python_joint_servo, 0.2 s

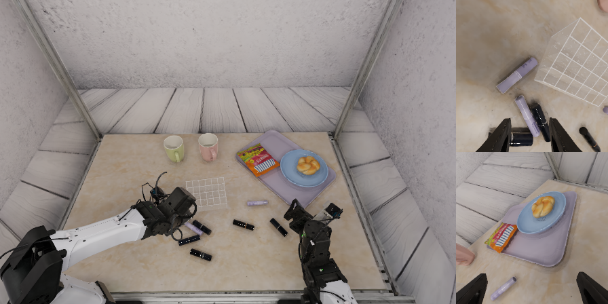R joints 10 35 6 9 19 41, 271 -313 130, 94 -17 -31, -32 -78 -54, 94. L joints -46 84 52 -32 -19 -78, 274 106 91, 52 -7 -85, 49 -79 37, 39. Camera -129 -57 884, 66 0 -75, 0 -100 0
right.servo_j([0.175, 0.606, 0.112, 0.162, 0.333, 0.714])
right.gripper.move(0.094)
left.servo_j([-0.797, 1.473, 0.908, -0.558, -0.328, -1.367])
left.gripper.move(0.039)

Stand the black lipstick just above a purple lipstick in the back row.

left.servo_j([-0.847, 1.781, 1.280, -0.889, -0.096, -1.745])
left.gripper.move(0.038)
